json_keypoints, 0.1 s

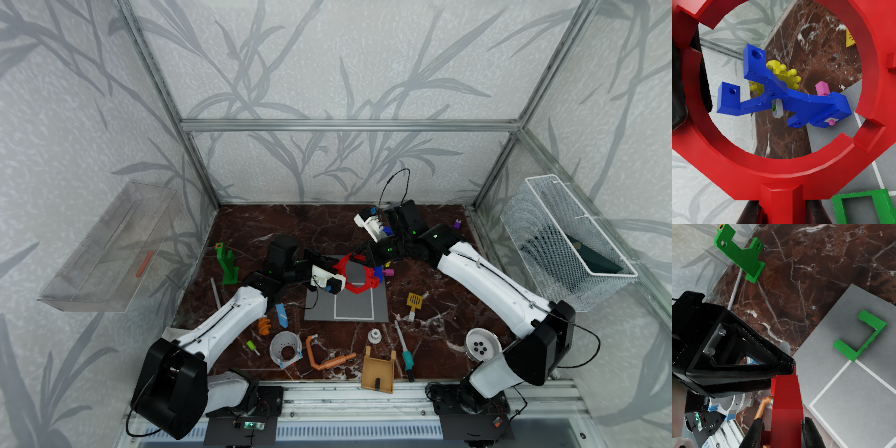R 298 2 265, 22 72 -66, 59 -64 -50, 22. L 304 60 211, 42 -80 -42, -57 14 -81, 22. Camera -111 61 894, 64 -1 -77, -1 -100 0
{"right": {"points": [272.0, -84.2, 344.5, 285.8, 15.0, 275.2, 310.3, -11.8, 254.4]}, "left": {"points": [254.1, 156.1, 262.0, 292.1, 62.4, 194.0, 315.9, 56.7, 228.0]}}

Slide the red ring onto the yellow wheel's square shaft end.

{"right": {"points": [272.0, -85.3, 344.2, 292.2, 6.9, 269.5, 303.9, -5.9, 259.6]}, "left": {"points": [253.7, 156.1, 261.9, 281.6, 64.8, 179.7, 325.0, 54.3, 241.6]}}
